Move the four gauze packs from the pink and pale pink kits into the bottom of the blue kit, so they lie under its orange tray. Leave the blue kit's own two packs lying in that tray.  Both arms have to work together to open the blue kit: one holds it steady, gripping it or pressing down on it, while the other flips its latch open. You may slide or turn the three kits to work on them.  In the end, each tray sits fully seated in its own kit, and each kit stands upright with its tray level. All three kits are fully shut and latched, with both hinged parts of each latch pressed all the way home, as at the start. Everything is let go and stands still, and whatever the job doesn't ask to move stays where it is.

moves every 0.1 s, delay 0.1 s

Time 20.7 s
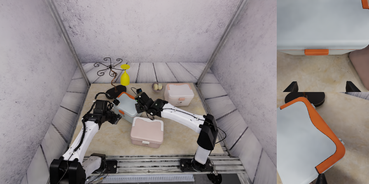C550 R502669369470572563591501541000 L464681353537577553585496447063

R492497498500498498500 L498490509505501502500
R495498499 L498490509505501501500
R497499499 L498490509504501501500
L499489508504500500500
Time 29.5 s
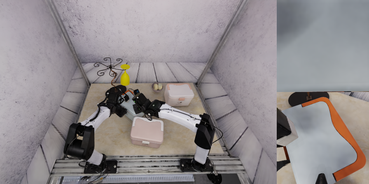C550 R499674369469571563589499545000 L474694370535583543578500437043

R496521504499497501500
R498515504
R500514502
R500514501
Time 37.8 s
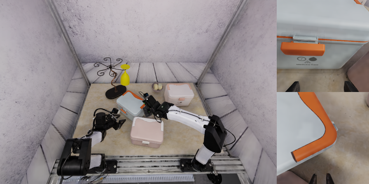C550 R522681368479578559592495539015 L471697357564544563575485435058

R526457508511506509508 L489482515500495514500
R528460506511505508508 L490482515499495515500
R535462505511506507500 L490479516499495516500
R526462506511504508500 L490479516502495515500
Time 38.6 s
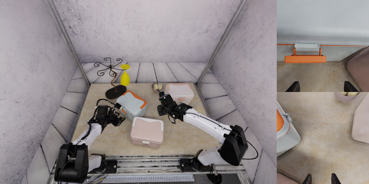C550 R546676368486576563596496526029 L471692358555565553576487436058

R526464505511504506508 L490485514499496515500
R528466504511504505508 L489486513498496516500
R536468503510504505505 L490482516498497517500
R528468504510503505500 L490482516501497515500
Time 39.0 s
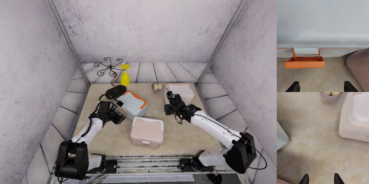C550 R560674368490575566598497519036 L472690358548576544577488437058

R526467504511503505508 L490484514499497515500
R528469504511503504507 L489484513498497516500
R535470503510504504500 L490482515497498516500
R529468504511503503500 L490482515500498514500
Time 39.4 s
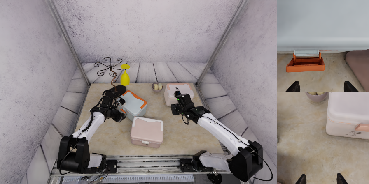C550 R570673368493574567599498514043 L472689359542583536577488437058

R527468504511502503508 L490483514500498515500
R529469503511502503508 L491483514499498515500
R536470503511503503500 L493480517499499516500
R528469504511502502500 L492482517501499514500
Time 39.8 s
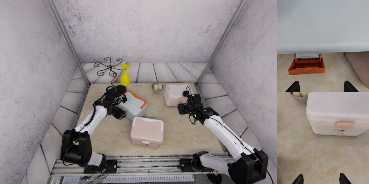C550 R583671368497573568600499507051 L472687360535589528577489437058

R526469504511501501508 L493483517503499512500
R526470504511501501508 L494483519504499511500
R529469504511502501500 L496481522506499509500
R526469504512502500500 L497480523508499508500
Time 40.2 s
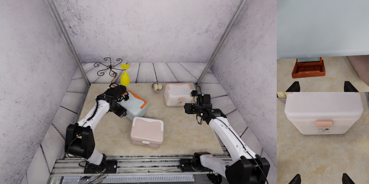C550 R594670368500573568600500501058 L473685362531592522577490437058

R515470505512500500500 L495482520508499507500
R511470506512499499500 L494484518509499507500
R510470506512499499500 L493486518509499506500
R510470506512500499500 L493487517509499506500
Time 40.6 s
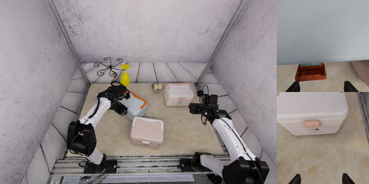C550 R600670367501573569600500499058 L474684363530593521577490437058

R509470507512500499500 L493486517509499506500
R507470507512500499500 L494486518510499506500
R507469507512500499500 L494485518510499505500
R508469507512500498500 L495487516509499505500
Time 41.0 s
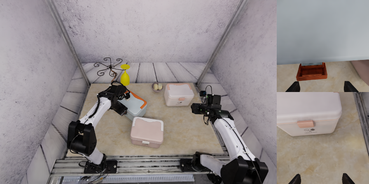C550 R603670367501573569600501497058 L473683364528593523577493436058

R508469507512501498500 L495491512507499504500
R505469508512500498500 L497495508505499502500
R502469508511499498500 L498497504503499501500
R500469508511499498500 L500497502
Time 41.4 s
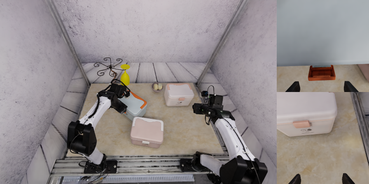C550 R605670367502573569600501496058 L472681367524593528578499437058

R500469508511499498500 L500498500
R500468509512500498500 L501498499
R500468509512500498500 L501498499
R500469509512500498500 L501498498
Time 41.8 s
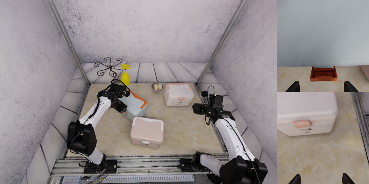C550 R605669367502572569600501496058 L472681367523593529578500437058

R501474509510500498500 L501498498
R501483507507500499500 L500498498
R501493504 L500499499
hold
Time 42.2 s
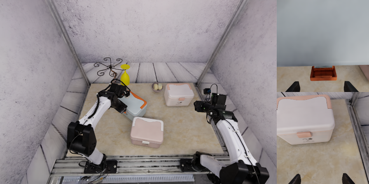C550 R605662369503565576600500496058 L472680367524592530578500437058

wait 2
R499502500
R499502499
R500502499
R500502499
R500502499 L501502499
R499502499 L501502499
R500502499 L500501499
hold
R500502499
R499502500
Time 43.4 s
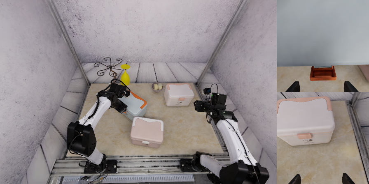C550 R605662369503565576600500496058 L472680367524592530578500437058

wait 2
L501506502500499500495
L502511505501498499495
L503515505
L503515506
L503513506
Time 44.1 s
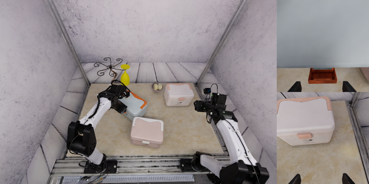C550 R605662369503565576600500496058 L472684367524592530579499438054

L504512506501499500500
L504512505
L505512506500500501495
L504513506499500501495
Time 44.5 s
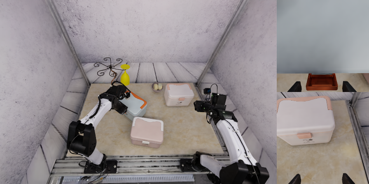C550 R605662369503565576600500496058 L473686368525592531579499439052

L503513506499500502493
L502510505499500502493
L501507504500500502495
L500506503
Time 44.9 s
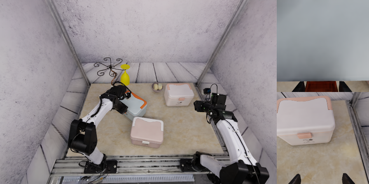C550 R605662369502565576600500496058 L474687369524592530579499439044

L500506503
L500506503
L500506502
L499504501
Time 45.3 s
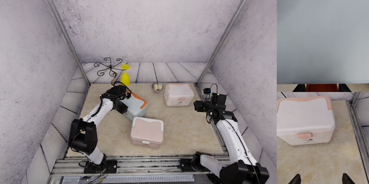C550 R605662369502565576600500496058 L474688369524592530579499438043

L499502501
hold
L499501501500499500495
L499501500500499500495
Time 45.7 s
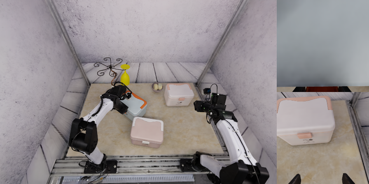C550 R605662369502565576600500496058 L474689369524593530579500438043

L499501501500499500495
L499501501500499500508
hold
L499502501
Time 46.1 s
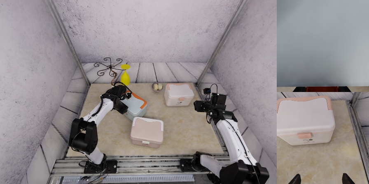C550 R605662369502565576600500496058 L474689369524593530579500438043

L500503502
L500505501
L500507499
L500506499
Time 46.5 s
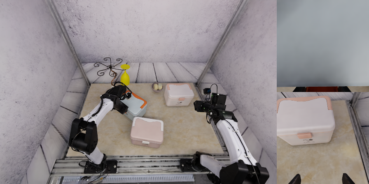C550 R605662369502565576600500496058 L475689370524592531579500439043

L499506498
L498505497
L498505497
L498505497
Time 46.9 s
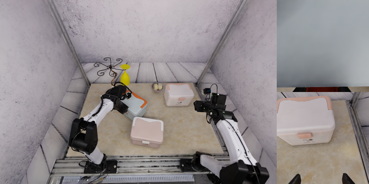C550 R605662369502565576600500496058 L475689370524592531579500439043

L498505497
L499505497
L499505497
L499505497
L498505497
L498505497
L498504497
L499504497
L499505497
L499504497
L498504497
L498504497
L498505497498501501514
L499504497498501501514
L499503497498501501508
L500498498
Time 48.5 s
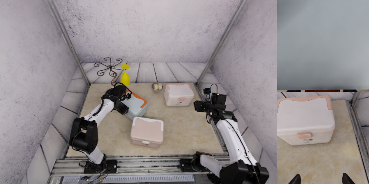C550 R605662369502565576600500496058 L474691370523593530579500439056

L500497498
L500497498
L498494494498501500500
L497492489497501501500
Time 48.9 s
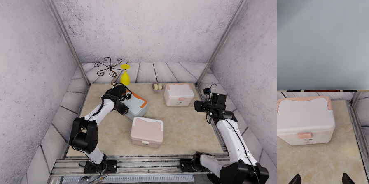C550 R605662369502565576600500496058 L474691369523593529579499439056

L496475490
L496458493501501499500
L496457499505501498500
L495468499506501498500
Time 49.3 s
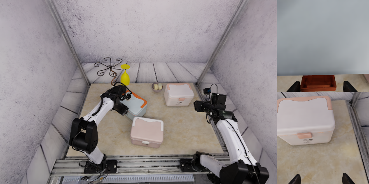C550 R605662369502565576600500496058 L473685367522594527579499439056

L496483497504501498500
L498490498
L499492499
L499492499
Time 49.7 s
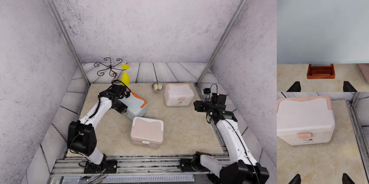C550 R605662369502565576600500496058 L472683366522593528579500439056

L499492499
L500492499
L501495499
L501498499
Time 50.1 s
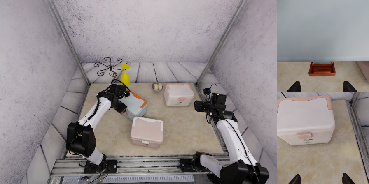C550 R605662369502565576600500496058 L472681366523593530579500438056

hold
hold
hold
L497504498503500498506
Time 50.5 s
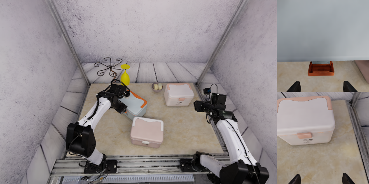C550 R605662369502565576600500496058 L472681366524592530579499438056

L494507496506501496506
L496506499513501492500
L502501507519501487500
L507496514524502484500
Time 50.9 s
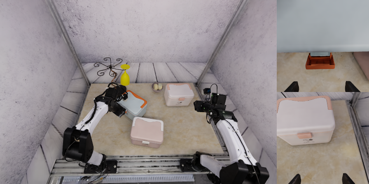C550 R605662369502565576600500496058 L469684362529589535579499439061

L509492519527502482500
L509489520528502481500
L509487519528502481500
L507488516528501481500
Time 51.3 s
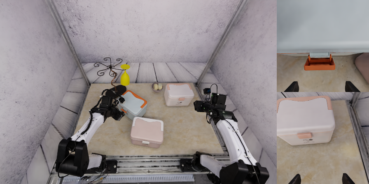C550 R605662369502565576600500496058 L469687362541575552579500438061

L505489514527500481500
L506495515522499484500
L508498517518499487500
L512499520512499492500
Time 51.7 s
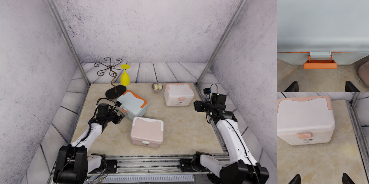C550 R605662369502565576600500496058 L470690363550558565579500439061

L512504520507499495500
L512504517504500497500
L511505512502500498500
L507501509
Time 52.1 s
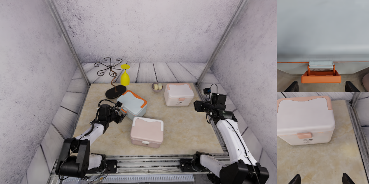C550 R605662369502565576600500496058 L472693366552554566579499439061

L504499508
L502498507502498499495
L502499507502498499495
L502499507502498499494
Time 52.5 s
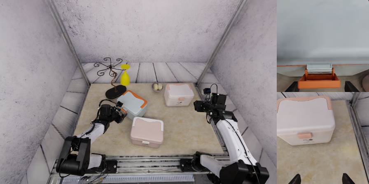C550 R605662369502565576600500496058 L473693366552554566579499438057

L502500507502498499494
L501500505501499500494
L500500503501499500494
L500500502501499500494
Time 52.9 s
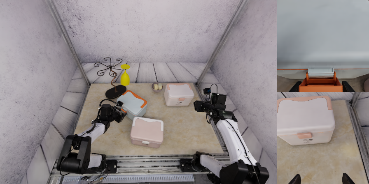C550 R605662369502565576600500496058 L473693368552553567580499439048

L500500501501500500494
L500501500500500500494
L500502499499500500494
L499502499499500500494
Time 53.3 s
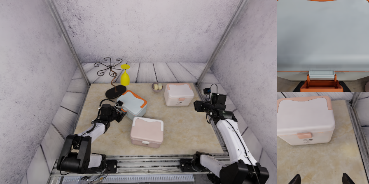C550 R605662369502565576600500496058 L473692368552552568580500440043

L499502499499500500495
L500502499499500500495
L502494502504501498507
L503487505508501496500
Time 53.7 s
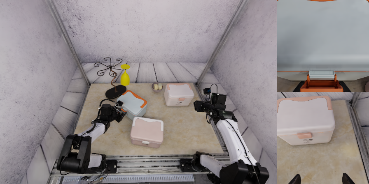C550 R605662369502565576600500496058 L473692368552552568580500440043

L503481506514501492500
L503476506520502488500
L502477503522503486500
L500479501523503486500
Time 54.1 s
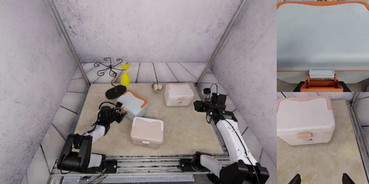C550 R605662369502565576600500496058 L473692368556539574580499440043

L500483500518502489500
L500486500513502493500
L500489500508501495500
L500492499506501497500
